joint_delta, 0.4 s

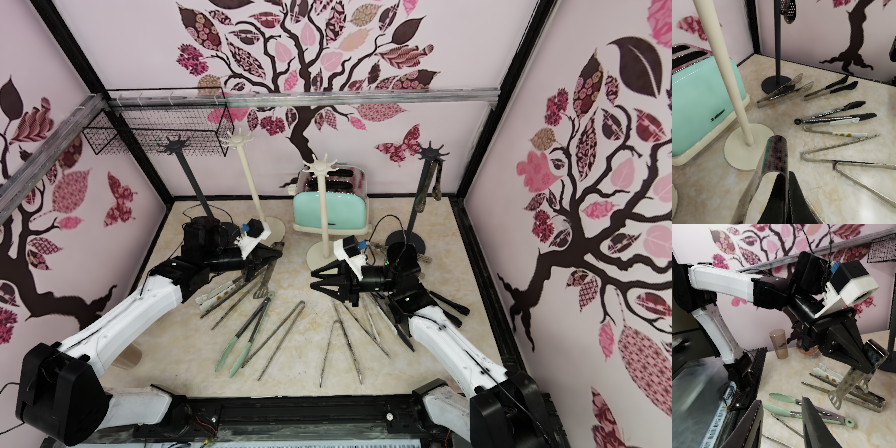R joints 21 67 39 29 -69 13, 217 -49 301, 0 100 0, 98 0 -20, 30. L joints -20 80 59 -11 43 21, 325 58 242, 35 -85 -39, -92 -38 2, 3. Camera -108 -95 883, 64 0 -77, -2 -100 -2

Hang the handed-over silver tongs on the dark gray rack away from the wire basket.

R500500500500500500501 L470449458670591349497
